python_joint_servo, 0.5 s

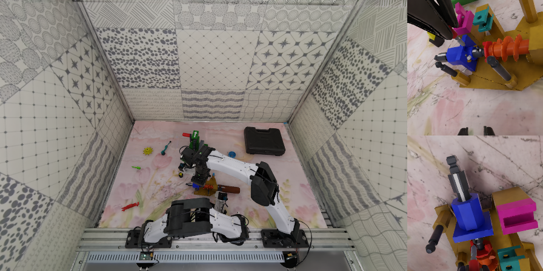R joints 58 130 117 -75 -1 -10, 239 78 86, 0 4 -100, 92 -39 -2, 7. L joints -90 124 75 -79 -53 -99, 135 44 58, 78 38 -49, 9 -85 -52, 15. Camera -116 76 888, 64 -1 -77, 0 -100 2
right.servo_j([1.011, 2.270, 2.048, -1.309, -0.014, -0.166])
right.gripper.move(0.007)
left.servo_j([-1.565, 2.168, 1.305, -1.383, -0.924, -1.727])
left.gripper.move(0.015)

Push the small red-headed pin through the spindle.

right.servo_j([1.013, 2.265, 2.016, -1.306, 0.012, -0.176])
right.gripper.move(0.000)
left.servo_j([-1.565, 2.160, 1.294, -1.389, -0.929, -1.718])
left.gripper.move(0.014)
